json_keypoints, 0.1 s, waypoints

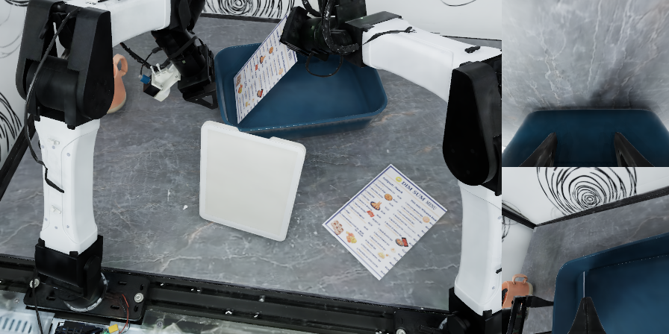R 511 19 165, 62 53 -57, 17 -81 -56, 0. L 430 168 59, 6 -34 -94, 98 22 -2, 55. Camera -141 9 708, 52 7 -85, 13 -99 0
{"right": {"points": [436.3, -45.0, 233.6, 509.0, 27.3, 170.4, 512.5, 10.7, 158.9]}, "left": {"points": [422.8, 208.5, 172.2, 466.7, 176.5, 58.8, 393.2, 159.9, 60.0]}}

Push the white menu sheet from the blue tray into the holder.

{"right": {"points": [423.2, -54.8, 307.7, 485.0, 28.9, 247.0, 491.8, 13.5, 236.1]}, "left": {"points": [389.0, 233.8, 182.6, 433.3, 202.6, 69.2, 360.6, 185.6, 70.1]}}
